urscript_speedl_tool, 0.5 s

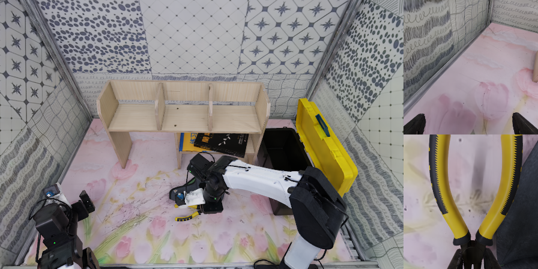R 24 726 316, -18 98 -4, -15 1 99, 19. L -440 681 322, -44 38 81, 87 -1 48, 88. Camera 799, 1 73 68, 100 -1 0

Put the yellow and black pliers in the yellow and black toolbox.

speedl(in_tool([-0.133, -0.003, -0.129, -0.23, -0.07, 0.88]), a=5) # right
rq_move(255) # right
speedl(in_tool([0.000, 0.000, 0.000, 0.00, 0.00, 0.00]), a=5) # left
rq_move(0) # left
